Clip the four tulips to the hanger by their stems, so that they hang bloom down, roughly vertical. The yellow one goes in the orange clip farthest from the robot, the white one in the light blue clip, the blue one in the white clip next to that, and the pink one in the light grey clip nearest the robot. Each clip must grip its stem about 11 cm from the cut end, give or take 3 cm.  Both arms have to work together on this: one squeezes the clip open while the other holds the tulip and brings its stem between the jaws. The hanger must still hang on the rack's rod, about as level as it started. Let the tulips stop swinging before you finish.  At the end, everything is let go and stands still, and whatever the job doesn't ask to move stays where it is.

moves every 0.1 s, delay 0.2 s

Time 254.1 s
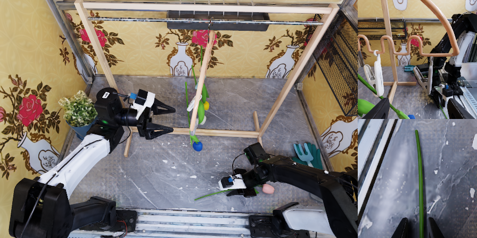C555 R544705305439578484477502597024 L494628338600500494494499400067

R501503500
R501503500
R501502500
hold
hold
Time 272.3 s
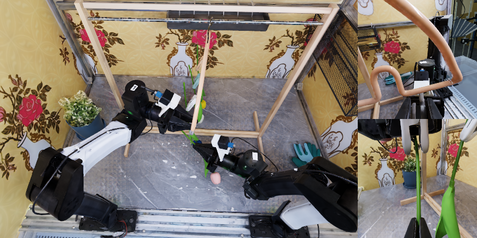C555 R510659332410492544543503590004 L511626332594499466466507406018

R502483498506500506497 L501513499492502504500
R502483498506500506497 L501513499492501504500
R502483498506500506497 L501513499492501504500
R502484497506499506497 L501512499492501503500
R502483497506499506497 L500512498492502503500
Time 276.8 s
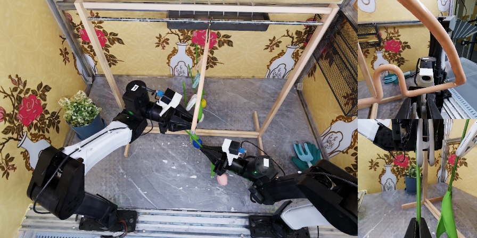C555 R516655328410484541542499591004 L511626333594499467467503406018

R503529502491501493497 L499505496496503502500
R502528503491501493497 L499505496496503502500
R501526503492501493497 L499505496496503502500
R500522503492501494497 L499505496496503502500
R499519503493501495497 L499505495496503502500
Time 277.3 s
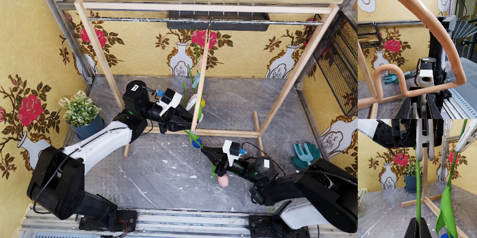C555 R517657328410485541542500591004 L511627333595499467467503406018

R499516503494501495497 L499505495496503502500
R499515503494501495497 L499505495496503502500
R499513502495500495497 L499505495496503502500
R499513502495500496497 L498505495496503502500
R499511502495500496497 L498504495496503502500
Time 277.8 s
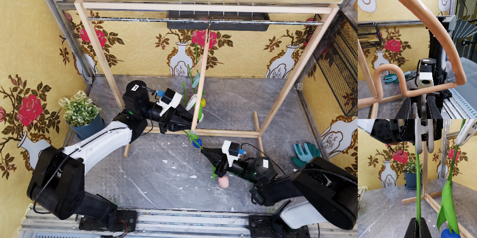C555 R517660328410488542542501591004 L511627333595500468468503405018

R499508501497500497497 L499504495496503502500
R499507501497500497497 L498504495496503502500
R500503500 L498504495496503502500
L498504495496504502500
L498504494496504502500
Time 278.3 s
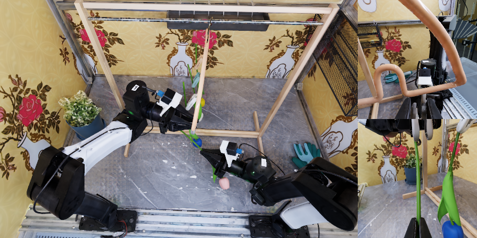C555 R517663329410493542542504591004 L512627333595500468468503405018

L498504494496504502500
R500498500 L498504494496504502500
R500498500 L498504494496504502500
R500498500 L498504494496504502500
L498504494496504502500
L498504494496504502500
R502498503502499500497 L498504494496504502500
R504497506503497499497 L498504494496504502500
R505496507504495499497 L498504494496504502500
R504495506505493498497 L498504494496504502500
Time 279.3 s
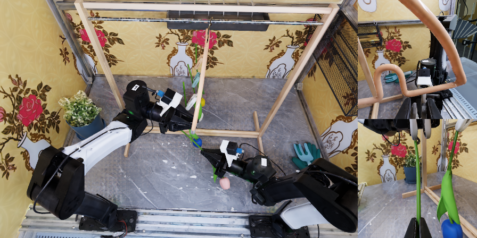C555 R518663330410494543543504590004 L512627333595500468468503405018

R499494502504493499497 L498504494496504502500
R495495499503494499497 L498504494496504502500
R492494497502496501497 L498504494496504502500
R491492499502497502497 L498504494496504502500
R491490500502498503497 L498504494496504502500
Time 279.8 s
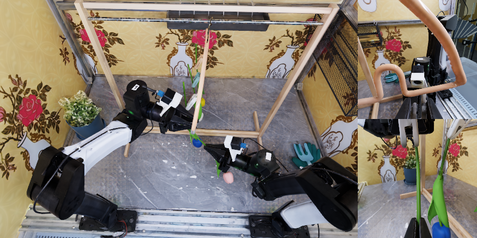C555 R520661332408492539539501592004 L512627333595500468468503405018

R490489501503498503497 L498504494496504502500
R491490501502499503497 L498504494496504502500
R491490501501499503497 L498504494496504502500
R494493501 L498504494496504502500
R496495502 L498504494496504501500
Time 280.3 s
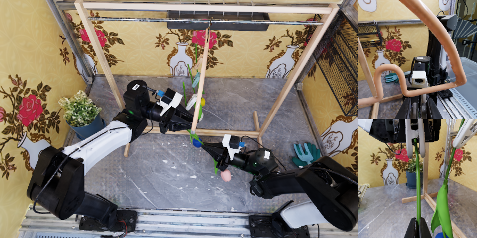C555 R517658332407489536536499593004 L512627334595500468468503405018

R497497502 L498504494496504501500
R497497502 L498503494496504501500
R497497502 L498504494496504502500
R498498502 L498504494496504502500
R499499502 L498504494496504502500
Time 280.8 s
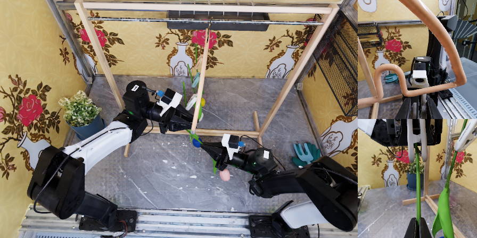C555 R516657332407488536536499593004 L512627333595499468468503405018

L498504494496504502500
L498504494496504502500
L498504494496504502500
L498504494496504502500
L498504494496504502500
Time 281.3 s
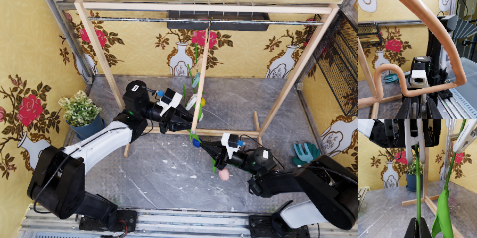C555 R516656333408487537537500593004 L512627334595499468468503405018

L498504494496504502500
R498496500501500501497 L498504494496504502500
R496492500 L498504494496504502500
R495488501501500502497 L498504494496504502500
R495487502501500503497 L498504494496504502500
R495487501 L498504494496504502500
R494488500500500502497 L498504494496504502500
R495487500501500503497 L499504494496504502500
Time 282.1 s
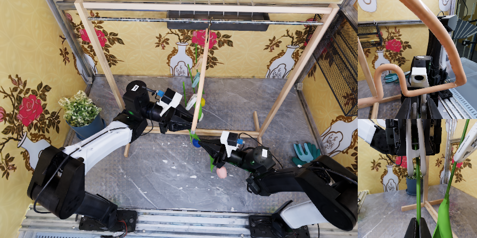C555 R514653333408485536537499593004 L511627334595499468468503405018

R496485500502500503497 L500504493496503502500
R496483500502500504497 L501504493496503502500
R496481501503500505497 L501504493496503502500
R496478501503500505497 L501503493496504502500
R496476501504500506497 L502503493496504502500
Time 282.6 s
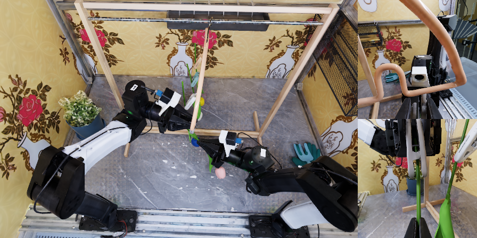C555 R513653333408485537537501593004 L511627334595500468468503405018

R496474501505500506497 L502503492496504502500
R496472501505500507497 L503503492496503502500
R497472501505500507497 L503503492496503501500
R497472501506500507497 L504503492496503501500
R498473501506501507497 L504503492497503501500
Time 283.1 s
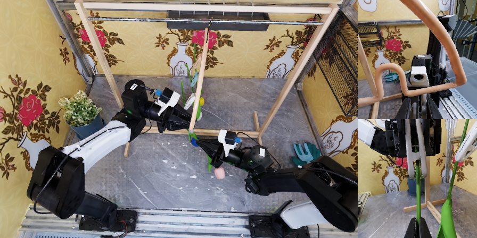C555 R512653333408485536536503593004 L510627334595500468468503405018

R498473501506501506497 L504504493497503502500
R498473502506501506497 L504504493497503502500
R498473502506501506497 L505504493497503502500
R498473501507500507497 L504504492497503501500
R498473501507500507497 L504503492496503501500
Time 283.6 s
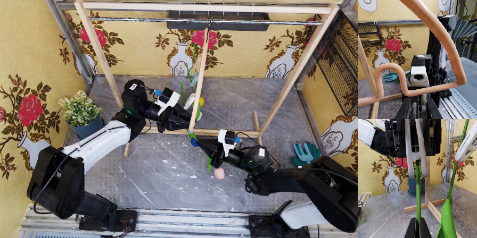C555 R512653333408485536536503593004 L510627334595500468468503405019

R498472501507500507497 L504503492496503501500
R498472501507501507497 L505503492497503501500
R499473502507501507497 L505504493497503502500
R499473502507501507497 L505504493497503502500
R499473502507501507497 L505504493497503502500
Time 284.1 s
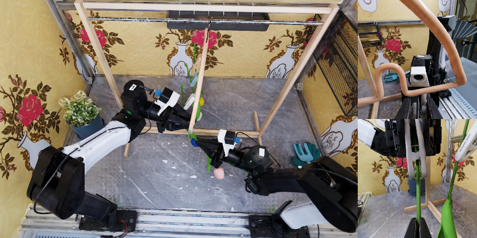C555 R512653333408485536536503593004 L510627334595500468468503405019

R500500500500500500497 L505504492497503501500
L504503492497503501500
L504503492497503501500
L505503493497503501500
L505504493497503501500
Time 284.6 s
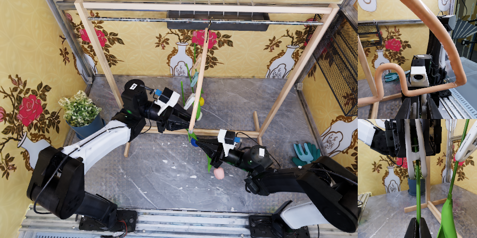C555 R512653333408485536536503593004 L510627334595500467467503405019

R503500499 L505503493497503501500
R506500498 L505504493497503501500
R506500498 L505504493497503501500
R505499498501500501497 L505504493497503501500
R504498499503501501497 L504504493497503501500
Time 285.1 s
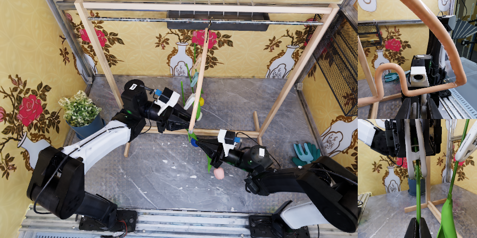C555 R512653333408485536536503593004 L510627334595500467467502406019

R505497499504501502497 L504504493497503501500
R505496500505501502497 L504504494497503501500
R505495500505501502497 L504504494498502501500
R505495500504501502497 L504504494498502501500
R505495499504502502497 L504504494498502501500
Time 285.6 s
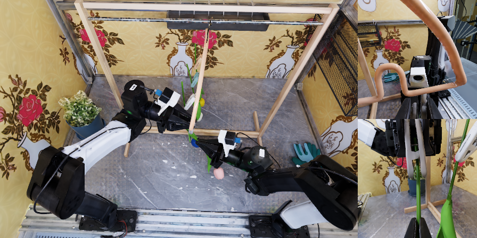C555 R512653333408484536536503593004 L510627334594500467467502406019

R505496499503502501497 L504504494497503501500
R504501500 L502504494498503501500
R504503501 L502504494498503501500
R503503500 L501504494498503501500
R503503500 L501504494498503501500
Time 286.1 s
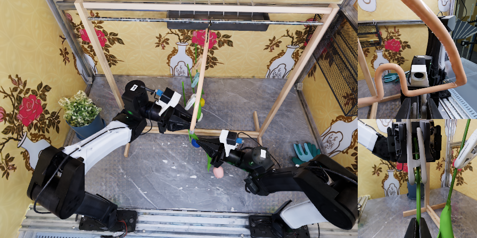C555 R513651333409481536537501593004 L511627334594499467467502406019

R502502499 L502504494498503501500
L501504494498503501500
L501504494498503501500
L502504494498503501500
L501504494498503501500
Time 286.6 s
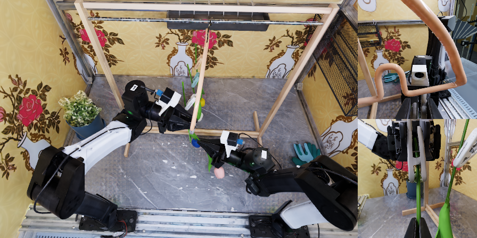C555 R514651333409481537538500593004 L511627334594499467467502406019

R500502500 L501504494498503501500
L501504494498503501500
L501504494498503501500
L501504494498503501500
L501504494498503501500
L502504494498503501500
L501504494498503501500
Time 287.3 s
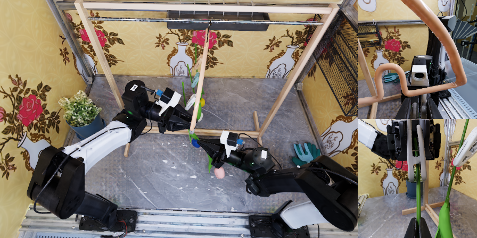C555 R514652333409482537538500593004 L511627334594499467467502406019

R500497500501499501497 L501504494498503501500
R500495500 L501504494498503501500
R499493500501499503497 L501504494498503501500
R497491499501499503497 L501504494498503501500
R496489499502499504497 L501504494498503501500
R496488500502499504497 L501504494498503501500
R495486501502499505497 L502504494498503501500
R494486502502499505497 L501504494498503501500
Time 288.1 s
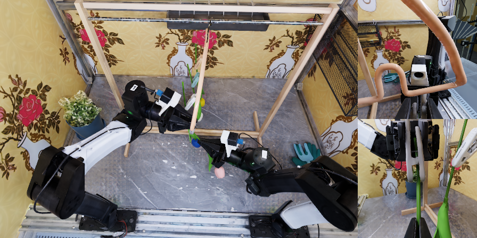C555 R514651333409482538538500592004 L511627334594499467467502406019

R493485502502499505497 L501504494498503501500
R493488502501499505497 L501504494498503501500
R494491501500499504497 L501504494498503501500
R495493501500499503497 L501504494498503501500
R495492501500499503497 L501504494498503501500
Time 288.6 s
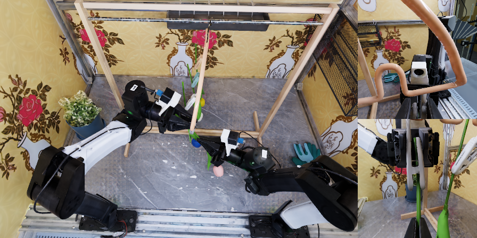C555 R513649333410479537538499592004 L511627334594499467467502406019

R495492501 L502504494498503501500
R496492501501499503497 L501504494498503501500
R497495501 L501504494498503501500
R498498501 L501504494498503501500
L501504494498503501500
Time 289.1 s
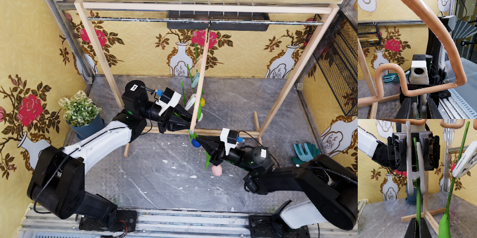C555 R512647334410477537538500593004 L511627334594499467467502406019

R499498500 L501504494498503501500
L501504494498503501500
L502504494498503501500
L501504494498503501500
L501504494498503501500
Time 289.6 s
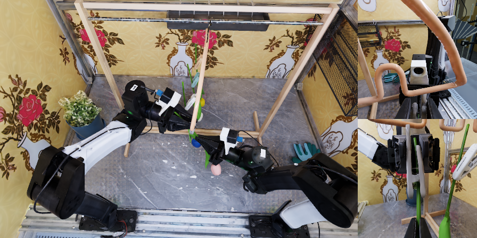C555 R512647334410476536537500593004 L511627334594499467467502406019

R499501498493497502497 L501505494498503501500
R499501495486493504497 L501506494498503501500
R498501494480491505497 L502506497498503501504
R498502493477489506497 L503507500498503501500
R498502495482492504497 L503506500498503501500
R499502496488494502497 L502500500501503500510
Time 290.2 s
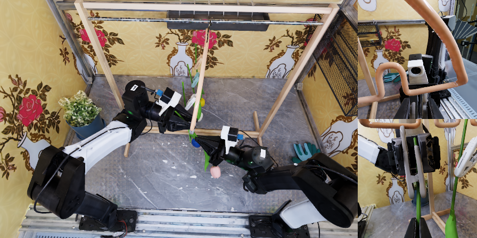C555 R511647333409476534532512594004 L511628334595500467467500405021

R499503497493496501497 L502498502502502499509
R499503497496497500497 L502495501504502499505
R500504499497498499497 L501487500509501496535
R500505499497499498497 L501480500513499495535
R500505499498499498497 L501478501515499494518
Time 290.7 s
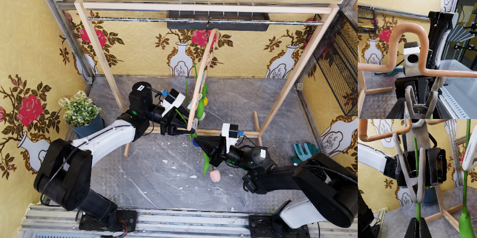C555 R511647332409476533527524593004 L511634335593501464464485408040

R500505499 L501478502515498494500
R500505499 L501476502516498493500
R500505499 L501476502516498493500
R500505499 L501479502514498494500
R500505499 L501484501510498496500
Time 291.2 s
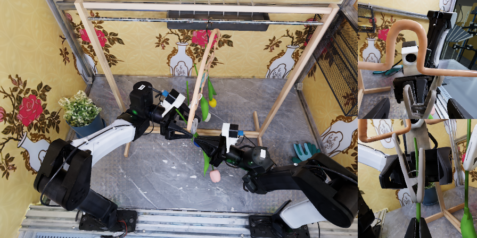C555 R511647332409476533527525593004 L511633334593501463463487408066

R500504499 L500489500506498497500
R500504500 L500495500503499499500
R500504500
R500504500 L500503502
R499504499 L500503501
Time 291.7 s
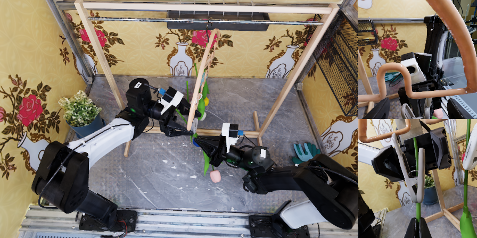C555 R511647332409476533527525593004 L512628334593500464464500407066

R499504499 L500502501
R499504499
R500504500
R500504500
R499503499
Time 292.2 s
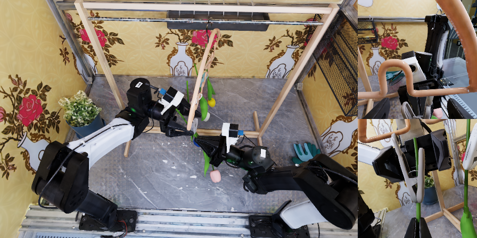C555 R511647332409477533527526593004 L512629335593500464464498407066

R499503499
R499503499
R499503499
R499503499
R499503499
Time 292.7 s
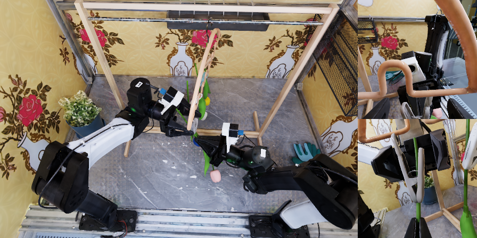C555 R511647332409477533527526593004 L512629335593500464464498407066

R499503499
R499503499
R499502499
R500502499
hold
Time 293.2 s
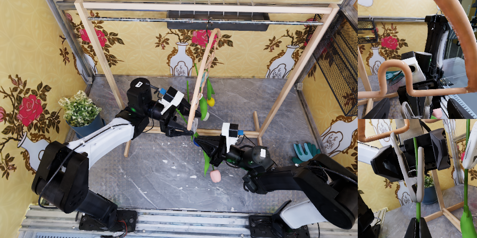C555 R511647332409477533527526593004 L512629335593500464464498407066

hold
hold
hold
hold
hold
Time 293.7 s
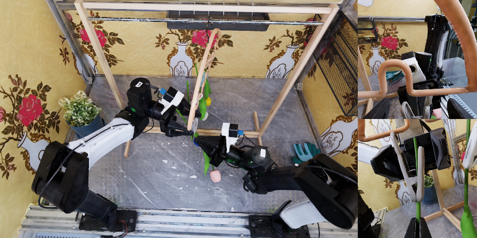C555 R511647332408477533527526593004 L512629335593500464464498407066

hold
hold
hold
hold
hold
